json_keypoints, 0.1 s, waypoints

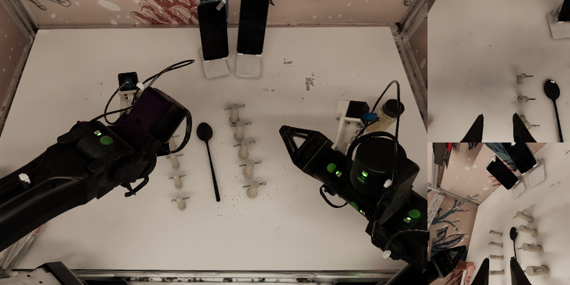R 280 -107 191, 78 55 -31, 9 -59 -80, 24. L 304 181 161, 65 19 -73, 20 -98 -8, 32. Camera 9 30 700, 44 1 -90, 1 -100 -1
{"right": {"points": [186.5, -172.3, 227.7, 277.7, -93.5, 208.6, 281.9, -119.5, 172.9]}, "left": {"points": [225.9, 157.7, 248.7, 309.6, 155.3, 158.9, 299.2, 206.4, 163.1]}}

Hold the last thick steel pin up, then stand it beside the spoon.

{"done": true}
